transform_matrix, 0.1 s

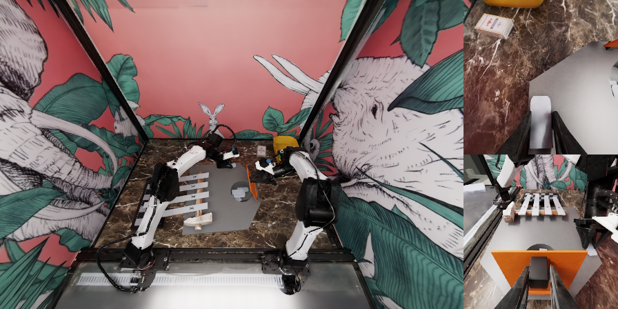R 317 -171 186, -10 89 -45, 99 12 0, 24. L 474 -48 72, 9 -64 -77, -99 -14 0, 29. Camera -43 -67 796, 64 1 -77, 3 -100 1
right matrix: -0.051 0.993 -0.104 0.317 0.448 0.116 0.886 -0.171 0.893 -0.002 -0.451 0.186; gripper: 0.024
left matrix: 0.114 -0.989 0.089 0.474 -0.757 -0.145 -0.637 -0.048 0.643 0.005 -0.765 0.072; gripper: 0.029

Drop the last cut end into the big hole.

right matrix: -0.051 0.993 -0.104 0.317 0.449 0.116 0.886 -0.171 0.892 -0.001 -0.452 0.186; gripper: 0.010
left matrix: 0.118 -0.990 0.076 0.447 -0.751 -0.139 -0.646 -0.021 0.650 0.019 -0.760 0.110; gripper: 0.000
